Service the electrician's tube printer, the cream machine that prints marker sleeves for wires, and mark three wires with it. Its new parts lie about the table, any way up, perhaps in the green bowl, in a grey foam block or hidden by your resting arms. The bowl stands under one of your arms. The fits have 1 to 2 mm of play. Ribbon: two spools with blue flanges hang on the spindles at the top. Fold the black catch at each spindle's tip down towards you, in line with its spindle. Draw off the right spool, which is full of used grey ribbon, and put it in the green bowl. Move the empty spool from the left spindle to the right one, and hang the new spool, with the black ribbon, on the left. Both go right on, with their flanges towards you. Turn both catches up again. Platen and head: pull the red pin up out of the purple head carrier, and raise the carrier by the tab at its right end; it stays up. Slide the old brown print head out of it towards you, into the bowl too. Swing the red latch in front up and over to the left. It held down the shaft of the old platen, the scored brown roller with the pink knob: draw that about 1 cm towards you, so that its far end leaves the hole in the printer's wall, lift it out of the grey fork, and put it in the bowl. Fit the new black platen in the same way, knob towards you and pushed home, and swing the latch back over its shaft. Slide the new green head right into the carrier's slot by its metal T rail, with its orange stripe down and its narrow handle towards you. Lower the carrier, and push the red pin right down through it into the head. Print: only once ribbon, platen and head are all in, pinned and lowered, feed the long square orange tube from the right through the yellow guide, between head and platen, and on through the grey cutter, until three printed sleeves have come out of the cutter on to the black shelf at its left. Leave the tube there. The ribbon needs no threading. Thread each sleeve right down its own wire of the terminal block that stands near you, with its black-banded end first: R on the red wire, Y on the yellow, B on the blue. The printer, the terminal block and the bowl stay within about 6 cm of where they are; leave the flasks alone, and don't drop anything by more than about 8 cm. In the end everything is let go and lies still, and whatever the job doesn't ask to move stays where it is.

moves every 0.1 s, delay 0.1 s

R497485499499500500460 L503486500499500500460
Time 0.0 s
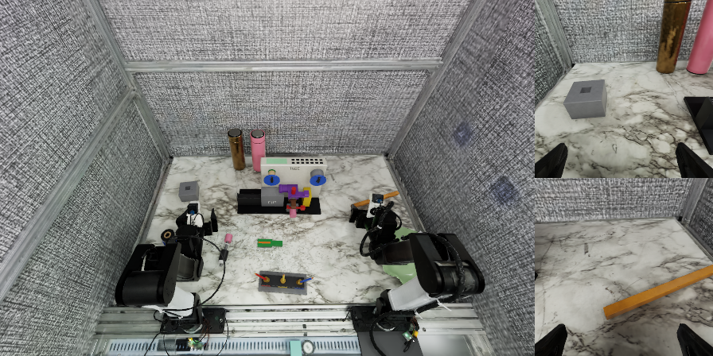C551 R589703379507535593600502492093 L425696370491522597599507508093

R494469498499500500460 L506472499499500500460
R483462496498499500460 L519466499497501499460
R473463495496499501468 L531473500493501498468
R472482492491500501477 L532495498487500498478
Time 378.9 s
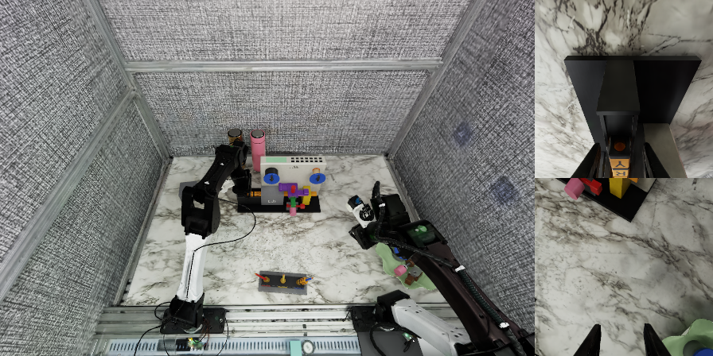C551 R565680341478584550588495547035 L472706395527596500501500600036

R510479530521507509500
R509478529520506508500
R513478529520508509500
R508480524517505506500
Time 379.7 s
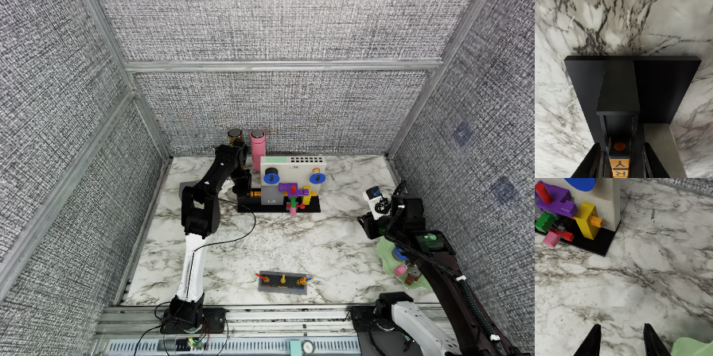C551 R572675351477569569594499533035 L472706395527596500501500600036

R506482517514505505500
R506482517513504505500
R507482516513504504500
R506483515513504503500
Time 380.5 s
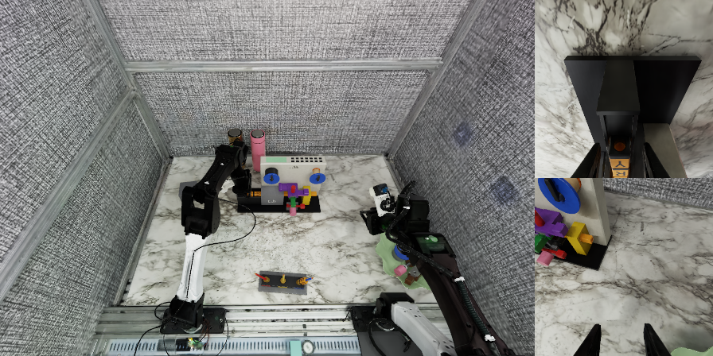C551 R575673355478562575596502527035 L472706395527596500501500600036

R502487509509501501500
R502487509509501501500
R501488508508501500500
R501490506506501500500
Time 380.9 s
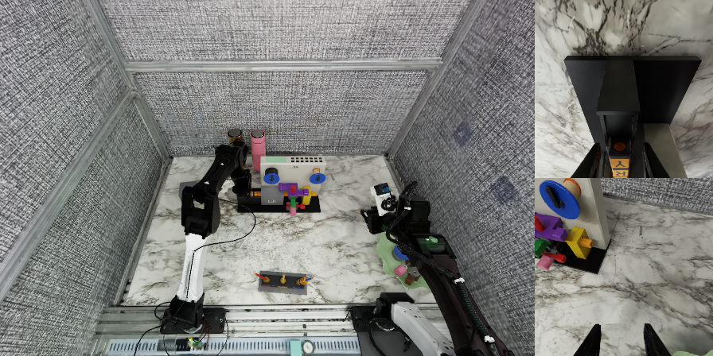C551 R575672356478560577596502527035 L472706395527596500501500600036

R501492505504501500500
R501496503
hold
hold
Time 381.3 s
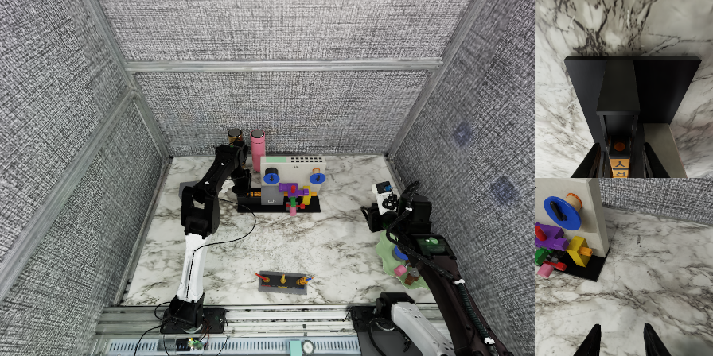C551 R575669357478556580596501526035 L472706395527596500501500600036

hold
hold
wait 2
L500499500500500500464
L500499500500500500464
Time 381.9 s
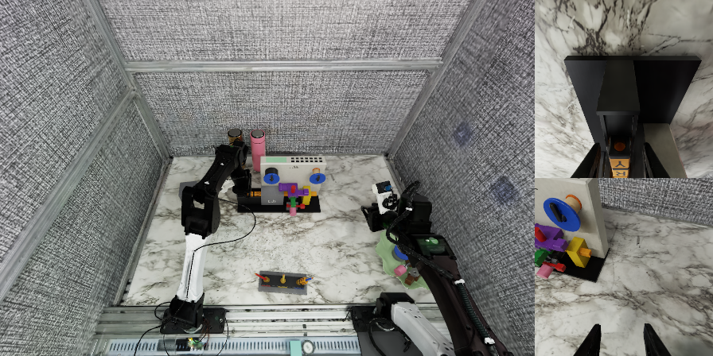C551 R575669357478556580597501526035 L472706395527596500501500600025

L500499500500500500486
L500500500501500500486
L500500500500500500485
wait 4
L498493497
L497485494498501500490
L491476490499503500490
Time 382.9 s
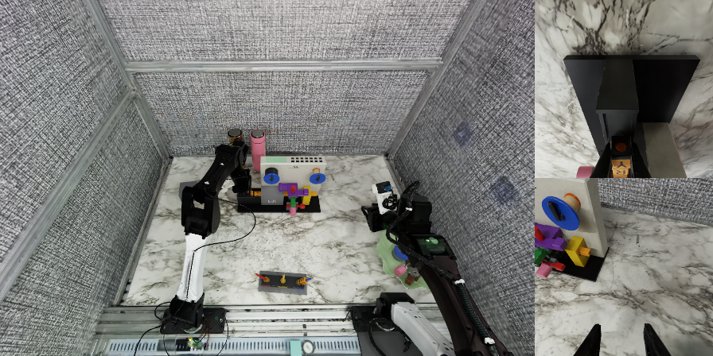C551 R576670357478556580597500526035 L472705395527596500501500600015

L486469487501504500490
L482483474500512500490
L481495463500518500490
L484500471500516500490
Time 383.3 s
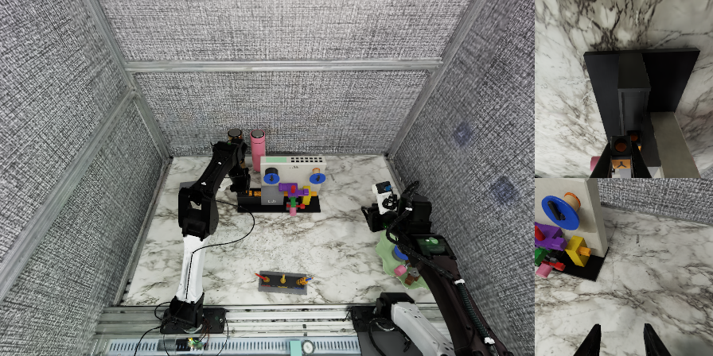C551 R576670357478556580597501526035 L470700389526597497507501600015

L486506476502519499490
L487510477504522499490
L488508478503518499490
L486506477504519498490
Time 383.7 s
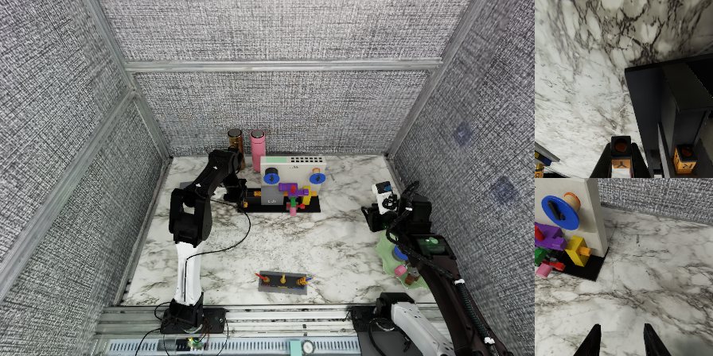C551 R576670357478556580597501526035 L466703378524596489525504597015

L486507478505521498490
L487506481504517498490
L490514490505515498490
L493522499508514498490
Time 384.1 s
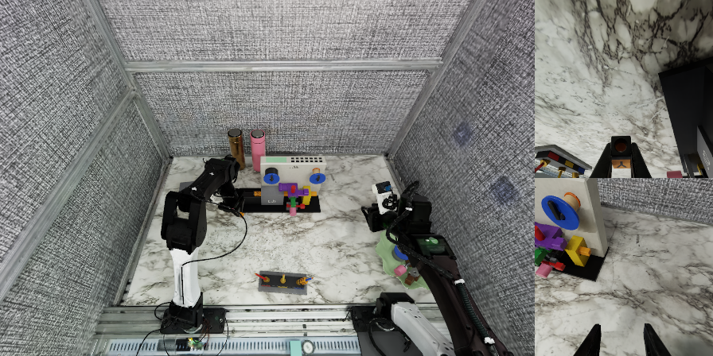C551 R576670357478556580597501526035 L463707369523596486541503591015

L493531499506510499490
L494534501504505499490
L495525505504502499490
L495519504502501500490
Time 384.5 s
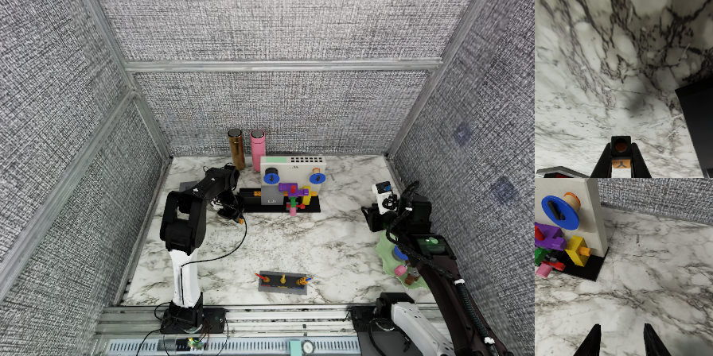C551 R576670357478556580597501526035 L462715367523596486549500587015

L495516502
L494517499
L494516497
L494514496497500501490
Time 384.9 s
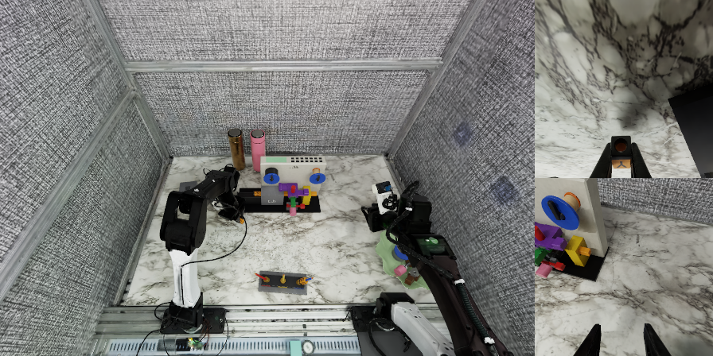C551 R576670357478556580597501526035 L462717368524596489549497587015

L494512497
L494511497
L494511497
L494511497
L494509497
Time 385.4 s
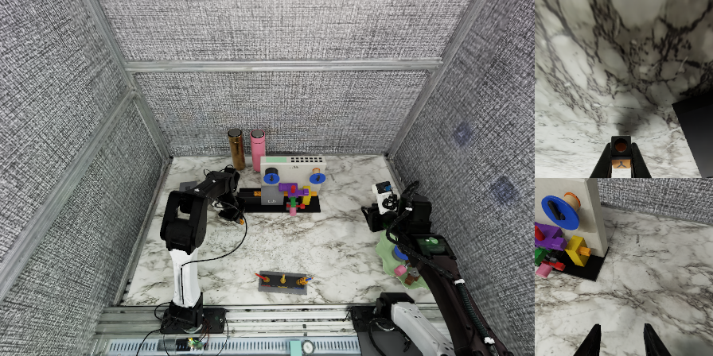C551 R576670357478556580597501526035 L462719368524596489549498587015

L496506498
L498502499499501500528
L500501499500501500528
L500500499500500500521
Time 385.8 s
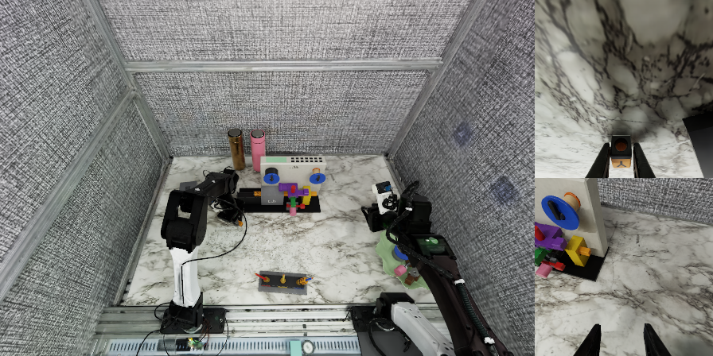C551 R576670357478556580597501526035 L461721368523596487549500587030

hold
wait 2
L499485501
L498470501
L499457500504500507500
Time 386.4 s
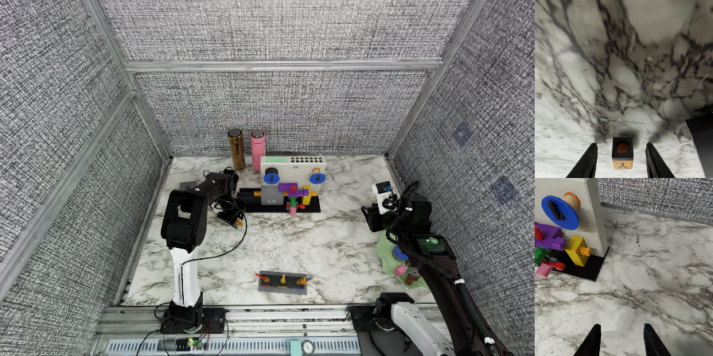C551 R576670357478556580597501526035 L461721367523596486549501587041

L502447501509500513500
L504448498513500518500
L508453496514499521500
L506465496515498523500
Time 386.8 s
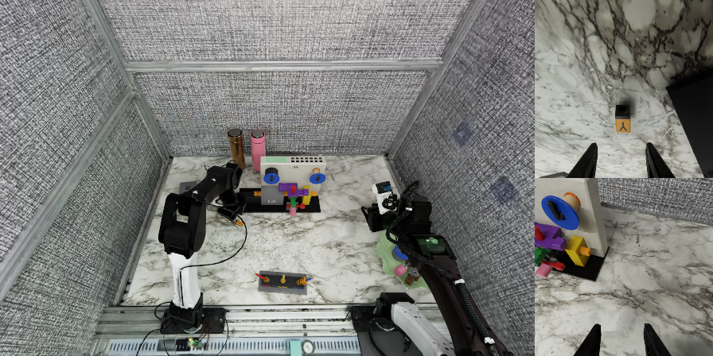C551 R576670357478556580597501526035 L461710367511599492551501586041

L502473498515497524500
L500478500516496525500
L499481499517496525500
L499484499517496525500
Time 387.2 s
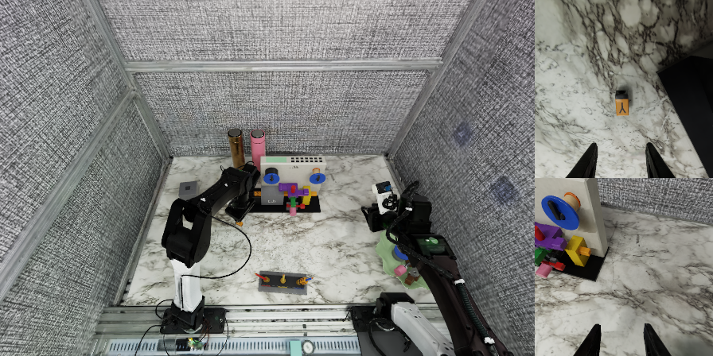C551 R576670357478556580597501526035 L464705366488599504552502585041

L498486498518496525500
L498487499518496525500
L498490499518496525500
L498491499518496525500
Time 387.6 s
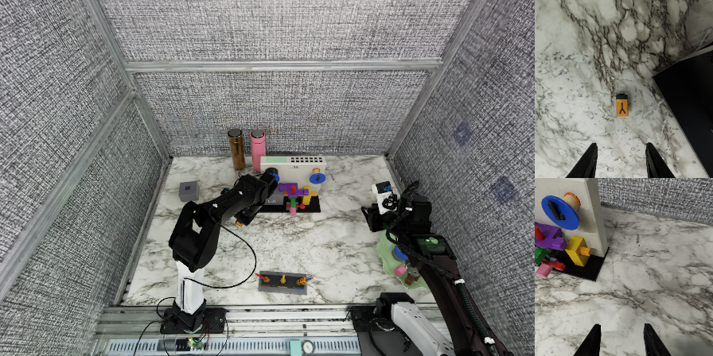C551 R576670357478556580597501526035 L466704365466592518552502586041

L497494498516496526500
L493499499513497522500
L490500502510498516500
L489499504508498511500
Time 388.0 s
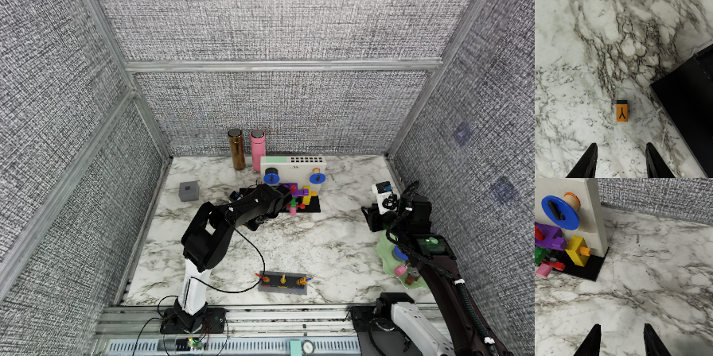C551 R576670357478556580597501526035 L467705364448580529550502586041

L491500504506499508500
L494503504505499507500
L495505503505500507500
L496505503505500506500
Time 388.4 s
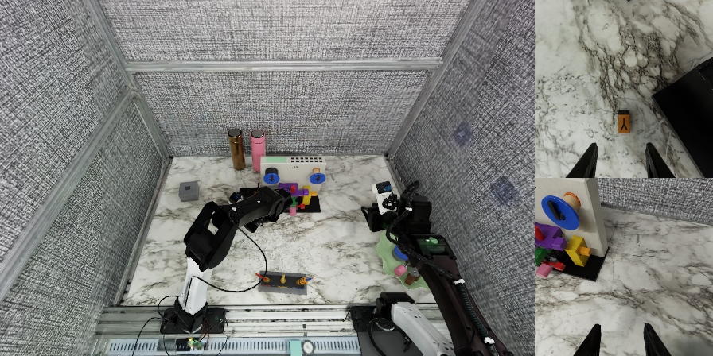C551 R576670357478556580597501526035 L465706365442575531549502587041

L497503503504500505500
L499500503504500503500
L499498502503500503500
L499497501503500503500
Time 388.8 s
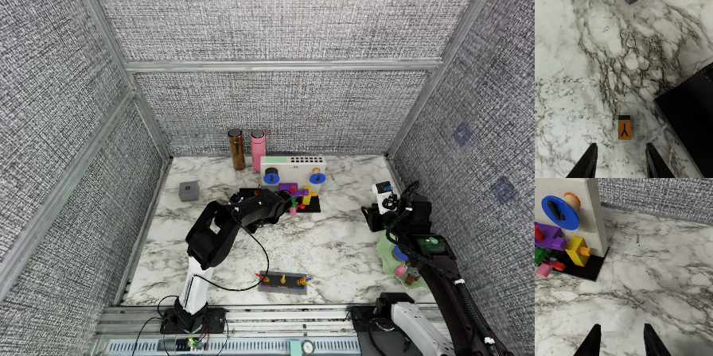C551 R576670357478556580597501526035 L464707365440573532548501587041

L499497501502500503500
L499497501502501503500
L500498500
hold
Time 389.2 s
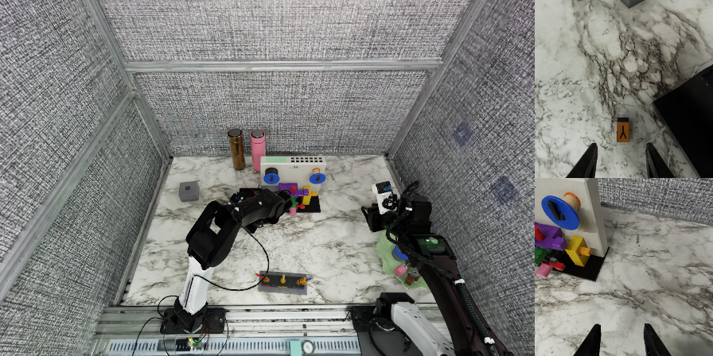C551 R576670357478556580597501526035 L464707366439572533548500588041

hold
hold
hold
hold
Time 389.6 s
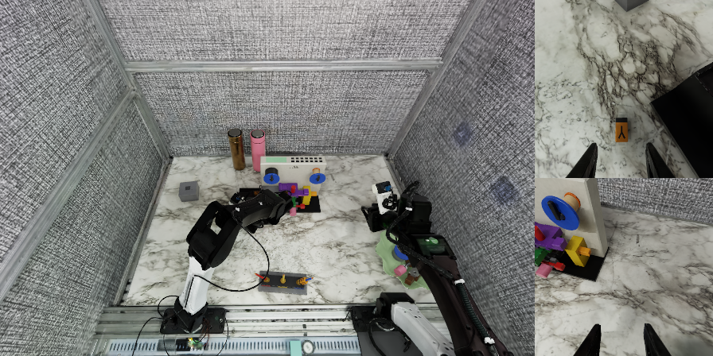C551 R576670357478556580597501526035 L464706366438571535549500587041

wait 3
L498509503500500499500
L497516507
L495523510
L495524512502500498500
L496516512503500497500
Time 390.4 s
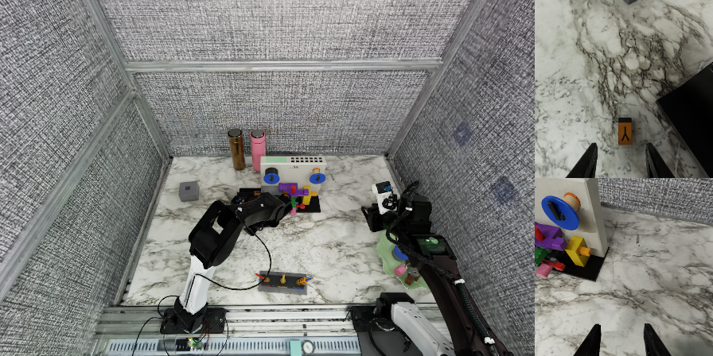C551 R576670357478556580597501526035 L463712365438571534549502587041

L495512511503500497500
L496510510502500498500
L495511509
L495510508
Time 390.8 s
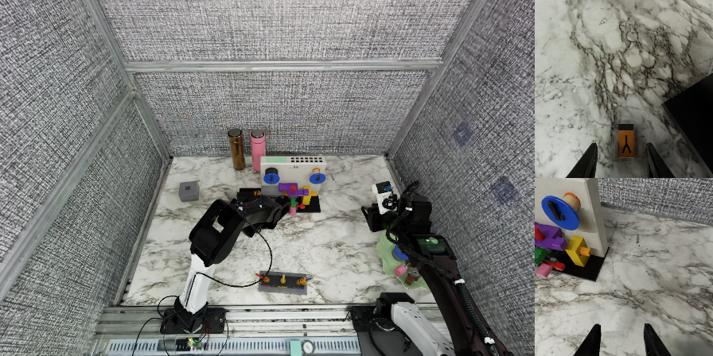C551 R576670357478556580597501526035 L461716366438571534549502587041

L496506507
L498502507
L499503508
L500506508
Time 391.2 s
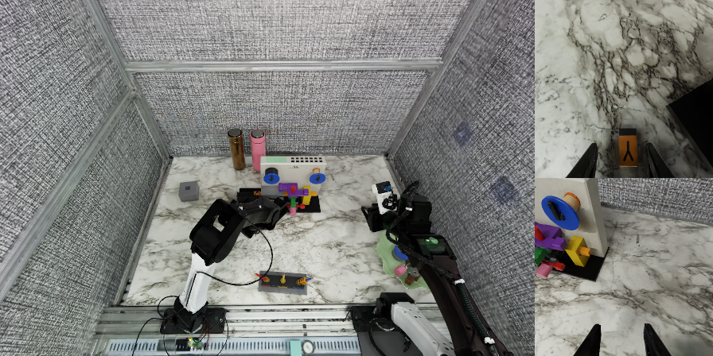C551 R576670357478556580597501526035 L460718366438571533549502587041

L499506508
L498507507
L498507506
L498505505
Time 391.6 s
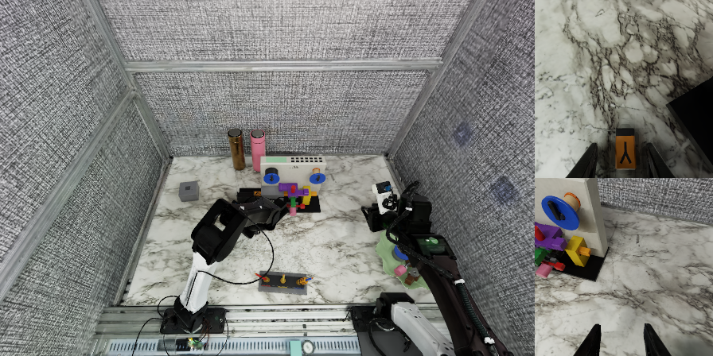C551 R576670357478556580597501526035 L461720367438571534549502587041

L498503506
L498501506
L499500506
L498500506
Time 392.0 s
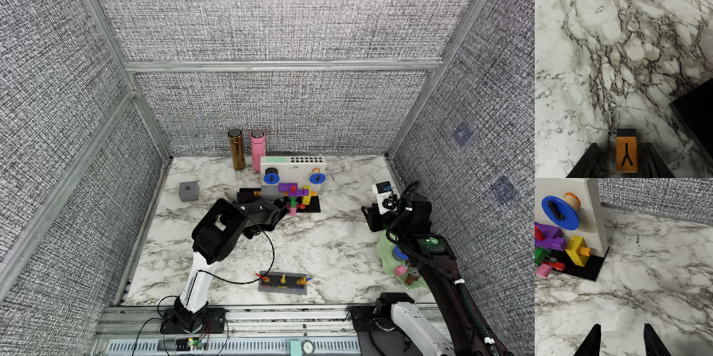C551 R576670357478556580597501526035 L460721367438571534549502587041

L498500506
L498500505
L500500504
hold
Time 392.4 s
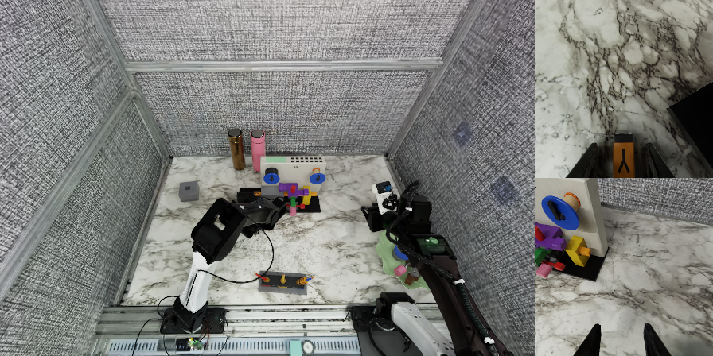C551 R576670357478556580597501526035 L460721368438571534549501587041

hold
hold
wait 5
L501500500500499499460
L501500500500499499460
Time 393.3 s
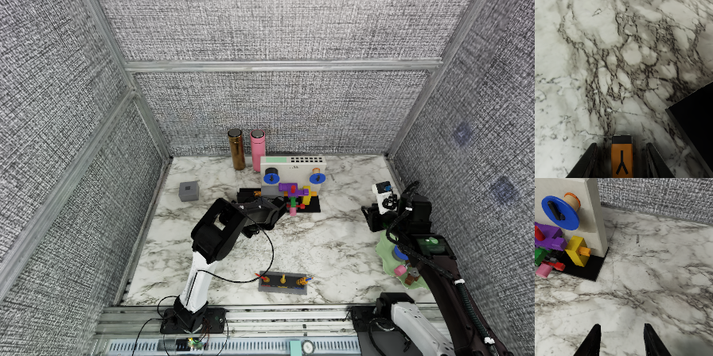C551 R576670357478556580597501526035 L460721368438571535549501587030

L501500500500499499481
L500501499499499499485
L500501498499499500485
L500501499499499500485
L500489498
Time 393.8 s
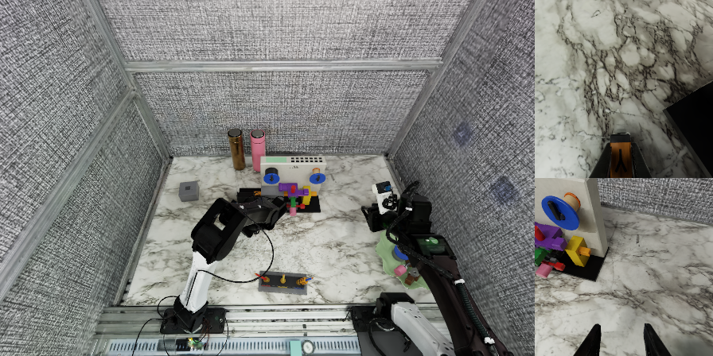C551 R576670357478556580597501526035 L460721369438570535549500587016

L500476498
L500477498
L499479499
L499483498
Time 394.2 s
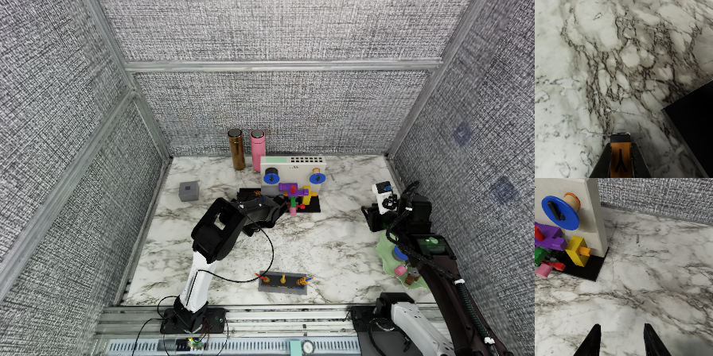C551 R576670357478556580597501526035 L460719368438571533548502587016

L499484499
L500484500
L500484501503501499490
L500486501503501499490
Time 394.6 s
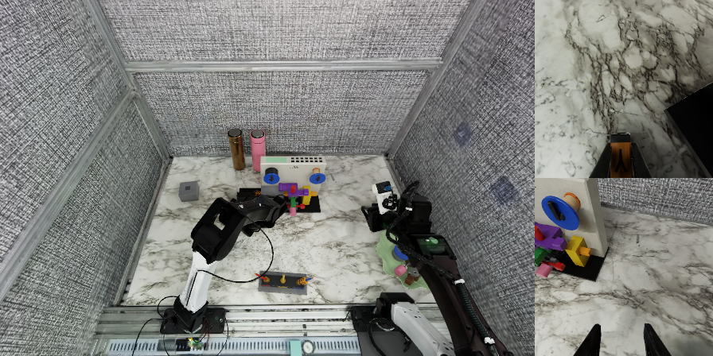C551 R576670357478556580597501526035 L460718368438571532548503587016

L500491501
L499497499
L498502499
L498502499
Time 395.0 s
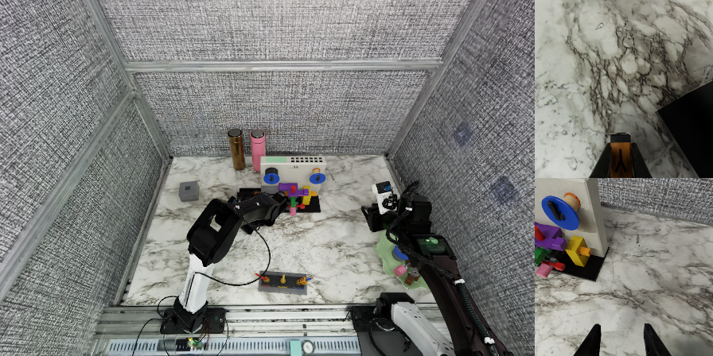C551 R576670357478556580597501526035 L460715368439571534548499588016

L499502499
L499502499
L499502499
L499502499
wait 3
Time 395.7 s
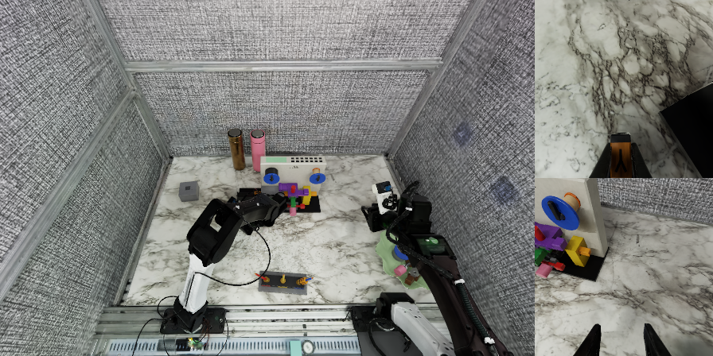C551 R576670357478556580597501526035 L460715368438571534548500587016

hold
L507497491494502494490
L515493481488505489490
L522489471483506483490
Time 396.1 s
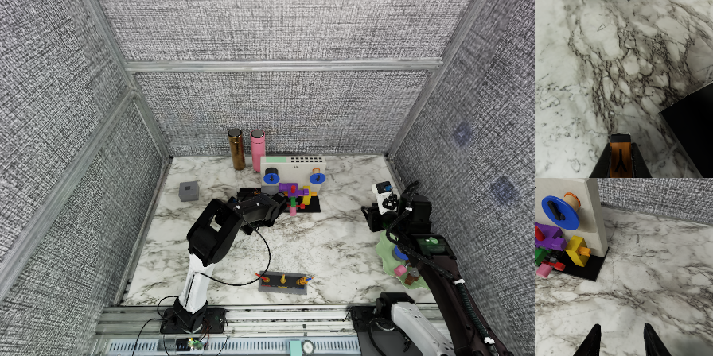C551 R576670357478556580597501526035 L460715367439572533549501587016

L527484465481507480490
L530484461479508478490
L530487459477508479490
L530488458476508478490
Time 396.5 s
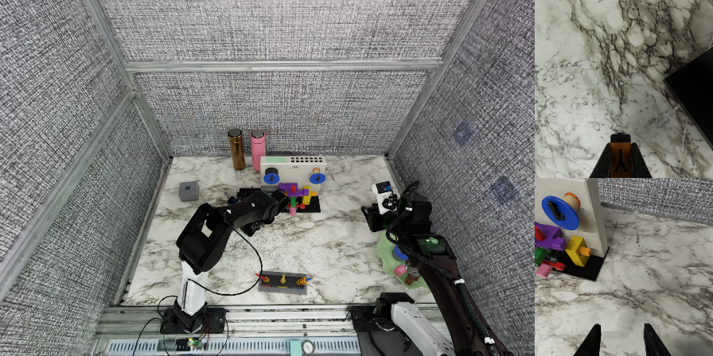C551 R576670357478556580597501526035 L466710360454585525555505583016

L532487458476509478490
L534484459477509477490
L536481460478509476490
L537479460478508476490
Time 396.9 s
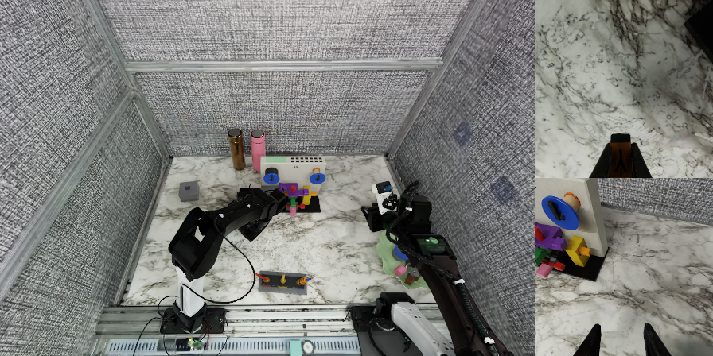C551 R576670357478556580597501526035 L473708349470595509563513577016

L537478460478508476490
L537478459478508475490
L536477458478508475490
L536475458477508475490
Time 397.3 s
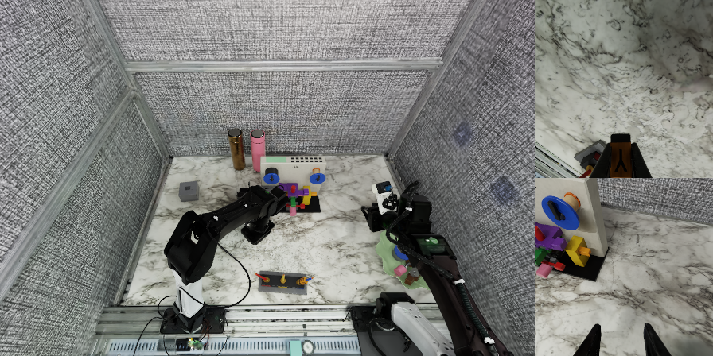C551 R576670357478556580597501526035 L481704339489599491571514569016

L537473459478508475490
L537472459478508475490
L536472458478508475490
L536470457478508474490
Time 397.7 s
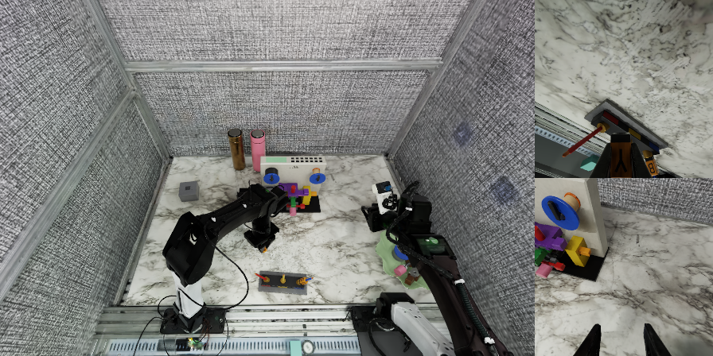C551 R576670357478556580597501526035 L488700329505596472578514561016

L537469458478507474490
L536469460478507474490
L533469463480506476490
L529472469482504479490
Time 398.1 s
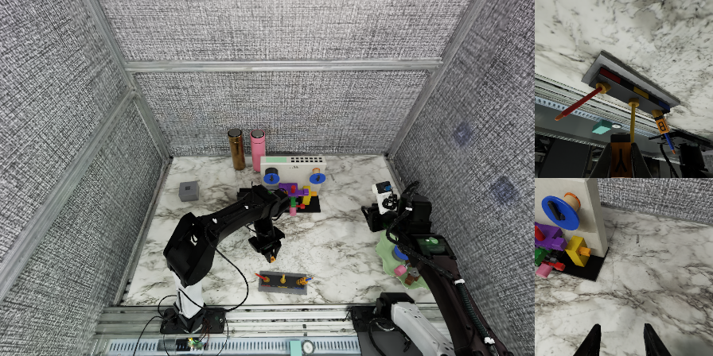C551 R576670357478556580597501526035 L496695318519587454585509552016

L526479474484503482490
L523485477486502484490
L521490480487502486490
L517494483488501489490
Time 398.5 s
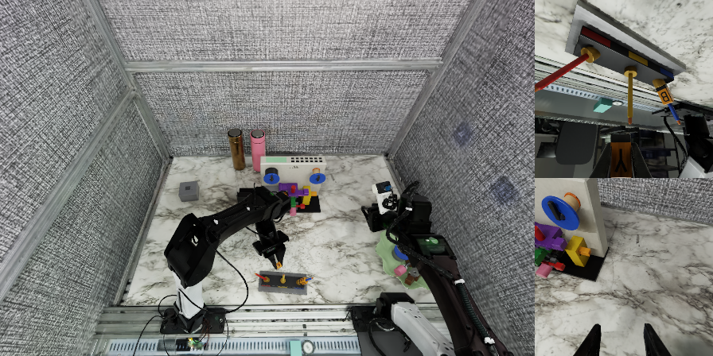C551 R576670357478556580597501526035 L501691312528578444588503547016

L514498487490500492490
L512502491492499494490
L512504493493499494490
L512505494494499494490
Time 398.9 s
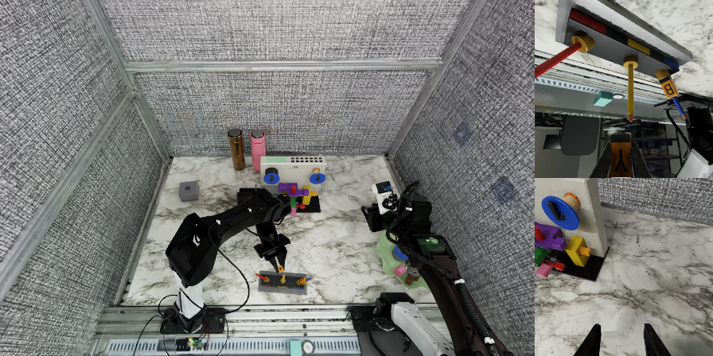C551 R576670357478556580597501526035 L502692310530575440589501546016

L512504495495499495490
L511501495495498495490
L511499495495498495490
L510497495494498495490
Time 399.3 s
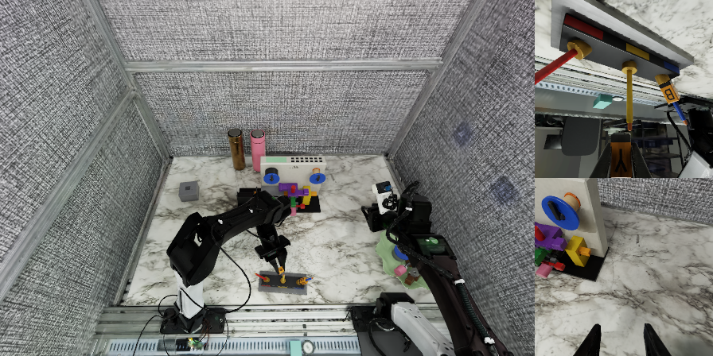C551 R576670357478556580597501526035 L502694310530574440589501545016

L510496495494498495490
L510496495494498495490
L510496495495498496490
L508496495495499496490
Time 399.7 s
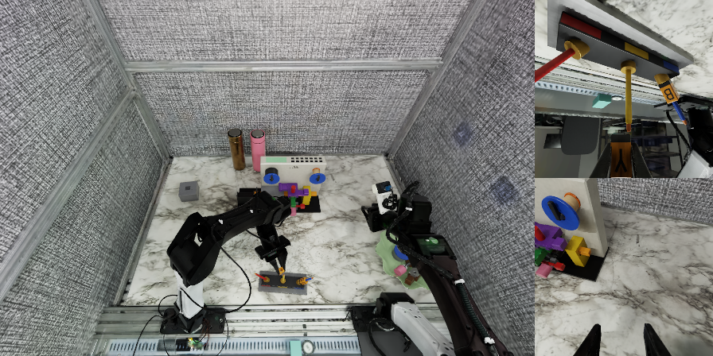C551 R576670357478556580597501526035 L503694309531573439589500546016

L506497496496499497490
L504498498497499498490
L502498499
hold
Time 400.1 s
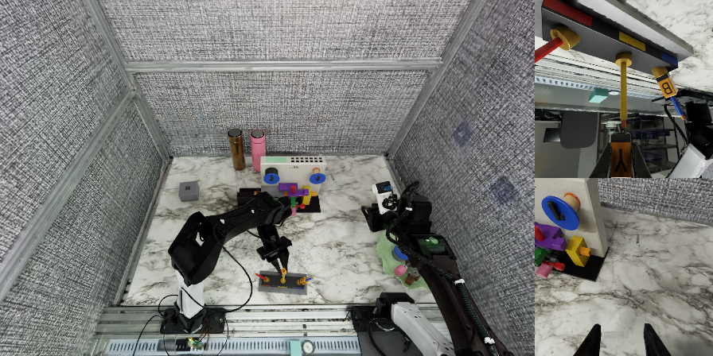C551 R576670357478556580597501526035 L505693308534570437588499547016

hold
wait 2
L501501500501501500490
L502502500
L502502500
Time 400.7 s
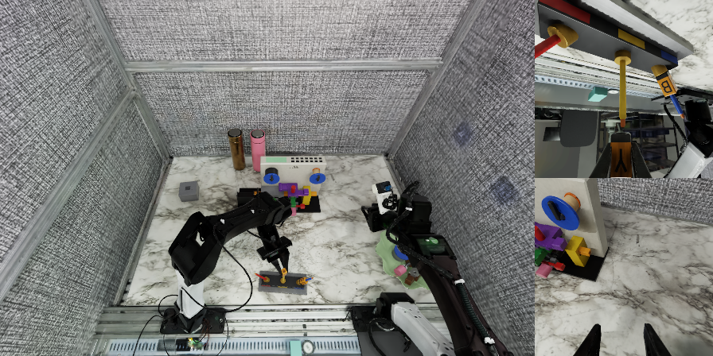C551 R576670357478556580597501526035 L505693308534569437588499547016

L502502501
L501501502
L501501502
L501501502
L501501502
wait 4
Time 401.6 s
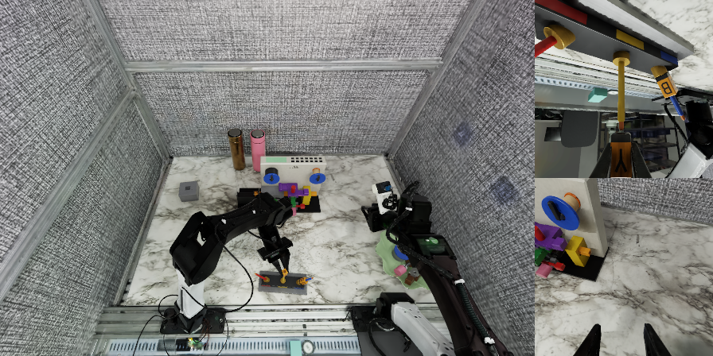C551 R576670357478556580597501526035 L505694308534569437589499546016

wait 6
L500503501501500499490
L500505501
L500508501
L499510499
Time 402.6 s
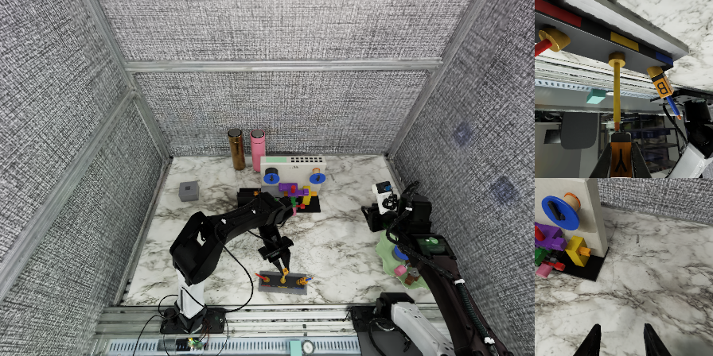C551 R576670357478556580597501526035 L506694309535570438589497546016

L497512498
L496514497
L496516497
L495518498
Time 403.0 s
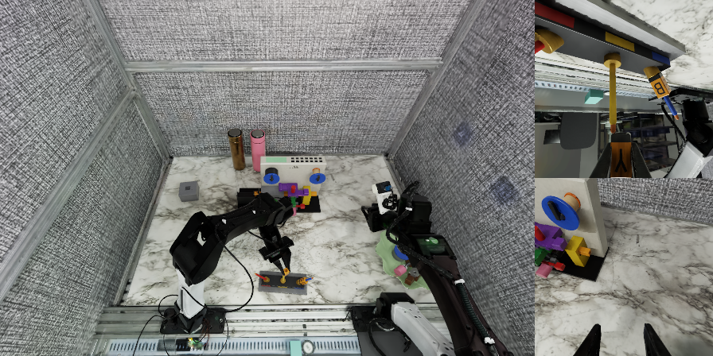C551 R576670357478556580597501526035 L507694309536569437588496546016

L494517499500501503490
L494517499501501504490
L494517500501501504490
L494517500501501504490
